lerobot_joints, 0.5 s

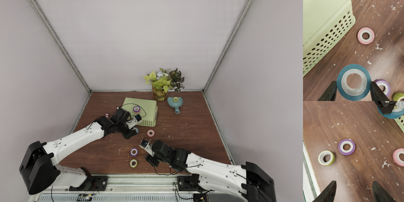R joints 62 63 31 -15 0 2, 143 -35 91, 32 60 -73, 87 -49 -2, 57. L joints -39 86 61 -38 7 16, 272 66 119, 29 -39 -88, -82 -57 -2, 53. Camera -53 -65 796, 65 1 -76, 0 -100 -1
{"right_j1.pos": 62.0, "right_j2.pos": 62.7, "right_j3.pos": 30.9, "right_j4.pos": -15.3, "right_j5.pos": 0.4, "right_j6.pos": 2.1, "right_grip.pos": 58, "left_j1.pos": -38.5, "left_j2.pos": 85.8, "left_j3.pos": 61.3, "left_j4.pos": -37.7, "left_j5.pos": 7.5, "left_j6.pos": 15.6, "left_grip.pos": 54}

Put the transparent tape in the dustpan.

{"right_j1.pos": 77.4, "right_j2.pos": 75.2, "right_j3.pos": 40.2, "right_j4.pos": -9.2, "right_j5.pos": 13.5, "right_j6.pos": 13.5, "right_grip.pos": 58, "left_j1.pos": -32.5, "left_j2.pos": 96.6, "left_j3.pos": 80.3, "left_j4.pos": -44.2, "left_j5.pos": 7.9, "left_j6.pos": 13.9, "left_grip.pos": 12}
